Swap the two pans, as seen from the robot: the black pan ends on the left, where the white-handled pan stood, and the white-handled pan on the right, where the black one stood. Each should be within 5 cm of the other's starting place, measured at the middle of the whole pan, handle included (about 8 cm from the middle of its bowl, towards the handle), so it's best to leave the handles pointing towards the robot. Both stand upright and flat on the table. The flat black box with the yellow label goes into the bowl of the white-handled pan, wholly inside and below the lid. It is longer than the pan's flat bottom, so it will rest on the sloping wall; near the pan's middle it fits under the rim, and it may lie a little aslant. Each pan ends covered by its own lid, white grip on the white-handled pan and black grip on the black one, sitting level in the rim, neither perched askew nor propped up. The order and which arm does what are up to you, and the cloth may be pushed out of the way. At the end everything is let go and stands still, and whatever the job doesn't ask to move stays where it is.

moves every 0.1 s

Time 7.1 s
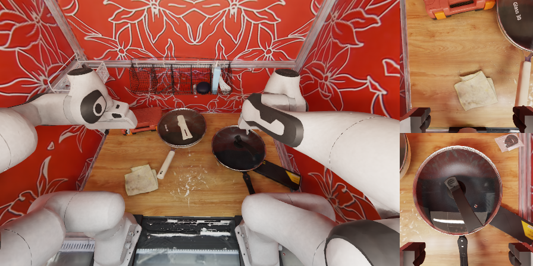C552 R562642363499600499600501499078e562557248 L408643363501600496600499502079e409556249

L504502505499502501487
L509504511499503501489
L520510523497506501500
L529516534496509501505
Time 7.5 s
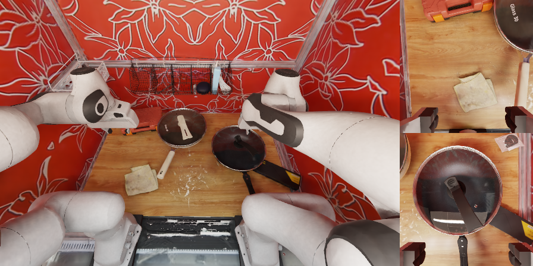C552 R562642363499600499600501499078e562557248 L410643365500600497600500499065e409555252

L543524549494511501500
L553530561493512501500
L562535569494509500500
L567538573496506499500
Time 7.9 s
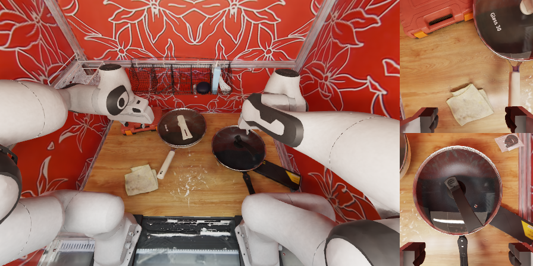C552 R562642363499600499600501499078e562557248 L424648379498600496599501487065e410551271

L570540573499500499500
L571540571501495499500
L571539567505489498500
L571537564508485499500
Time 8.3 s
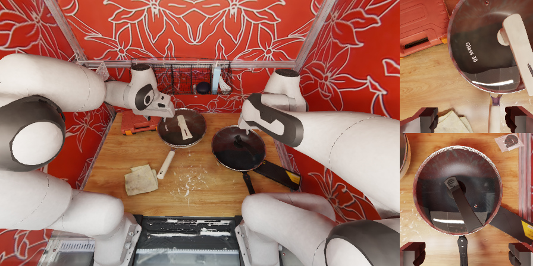C552 R562642363499600499600501499078e562557248 L442657395500600499599500489065e414551293

L568535559511480500500
L566533554513476501500
L558529546514475502500
L551526539513476502500
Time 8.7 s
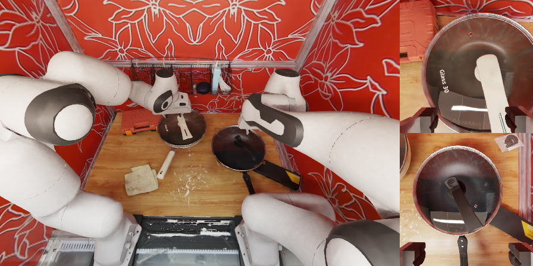C552 R562642363499600499600501499078e562557248 L463665410498599515599500513065e420556311

L538521530511480502500
L527517524509484502500
L514512517506489501500
L506509513503493501500
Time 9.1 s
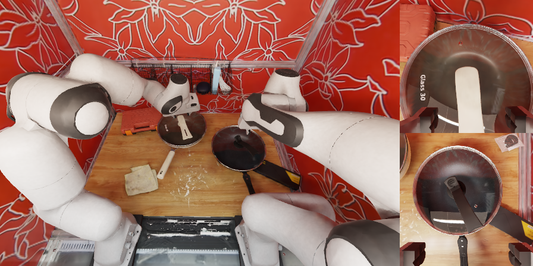C552 R562642363499600499600501499078e562557248 L472669415494597523596500526065e424559317

L501506509502496501500
L500505508
L500506506
L502506505
